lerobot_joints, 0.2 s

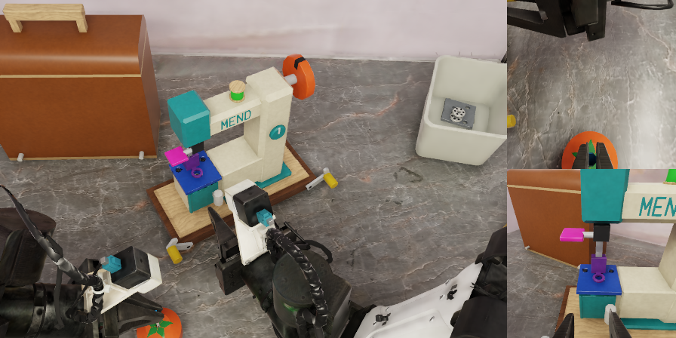R joints 56 103 28 69 25 2, 298 11 140, 85 51 -9, 52 -86 1, 26. L joints -25 60 21 -8 40 34, 181 98 96, 18 -80 -57, -97 -25 4, 5. Camera -29 0 681, 59 -4 -81, -2 -100 4
{"right_j1.pos": 55.8, "right_j2.pos": 102.9, "right_j3.pos": 28.2, "right_j4.pos": 68.7, "right_j5.pos": 24.6, "right_j6.pos": 1.7, "right_grip.pos": 28, "left_j1.pos": -24.7, "left_j2.pos": 59.9, "left_j3.pos": 20.7, "left_j4.pos": -8.5, "left_j5.pos": 39.8, "left_j6.pos": 33.8, "left_grip.pos": 5}

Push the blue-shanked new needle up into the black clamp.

{"right_j1.pos": 55.8, "right_j2.pos": 102.9, "right_j3.pos": 28.2, "right_j4.pos": 68.7, "right_j5.pos": 24.6, "right_j6.pos": 1.7, "right_grip.pos": 29, "left_j1.pos": -24.7, "left_j2.pos": 57.2, "left_j3.pos": 25.7, "left_j4.pos": -16.7, "left_j5.pos": 39.8, "left_j6.pos": 34.0, "left_grip.pos": 0}
